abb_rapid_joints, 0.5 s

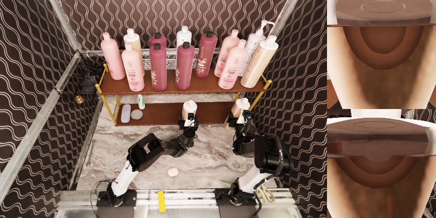R joints -12 97 26 74 -5 1, 423 -389 179, 99 -14 3, -14 -99 -1, 73. L joints -58 127 73 59 -52 4, 407 -89 187, 99 -9 5, -9 -100 -1, 73. Camera -122 51 907, 63 1 -78, -1 -100 -2
T_ROB_R: MoveAbsJ [-12.4,97.2,26.0,74.0,-5.4,0.7], vmax, fine, tool0;
T_ROB_R: g_MoveTo 73.0;
T_ROB_L: MoveAbsJ [-57.8,127.1,72.9,59.2,-52.0,3.9], vmax, fine, tool0;
T_ROB_L: g_MoveTo 73.0;

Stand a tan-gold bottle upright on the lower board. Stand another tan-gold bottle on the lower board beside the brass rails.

T_ROB_R: MoveAbsJ [-11.2,110.7,45.3,70.2,-4.7,0.5], vmax, fine, tool0;
T_ROB_R: g_MoveTo 31.9;
T_ROB_L: MoveAbsJ [-49.9,137.4,90.3,53.4,-43.5,4.5], vmax, fine, tool0;
T_ROB_L: g_MoveTo 32.7;
